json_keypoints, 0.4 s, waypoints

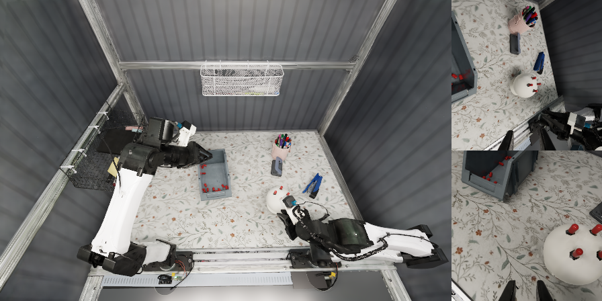R 121 -152 186, 67 46 -59, 59 -81 4, 19. L 249 126 386, 37 -72 -58, -22 -68 70, 26. Camera -139 62 887, 64 0 -77, -2 -100 -1
{"right": {"points": [40.7, -206.6, 256.5, 109.8, -136.1, 185.5, 132.4, -167.3, 187.0]}, "left": {"points": [204.7, 212.2, 456.2, 244.1, 110.0, 402.1, 254.4, 141.4, 370.0]}}

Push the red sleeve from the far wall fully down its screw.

{"right": {"points": [29.9, -205.0, 258.2, 103.9, -138.4, 188.4, 124.6, -171.5, 189.6]}, "left": {"points": [204.0, 212.1, 456.8, 243.4, 110.1, 402.3, 253.5, 141.1, 370.6]}}
